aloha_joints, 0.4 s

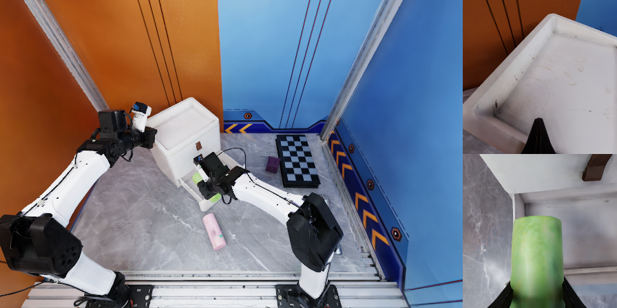R joints 45 107 84 -30 -1 5, 344 37 130, 41 42 -81, 66 -75 -6, 41. L joints -4 96 88 -24 13 9, 492 232 281, 82 -28 -50, -33 -94 -1, 0. Camera -58 -63 795, 65 0 -76, 0 -100 -1
[-0.063, 1.667, 1.538, -0.419, 0.234, 0.165, 0.00, 0.785, 1.865, 1.460, -0.529, -0.019, 0.081, 0.44]

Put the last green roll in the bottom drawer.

[-0.062, 1.681, 1.534, -0.456, 0.232, 0.170, 0.00, 0.745, 2.158, 1.905, -0.718, -0.076, -0.064, 0.00]
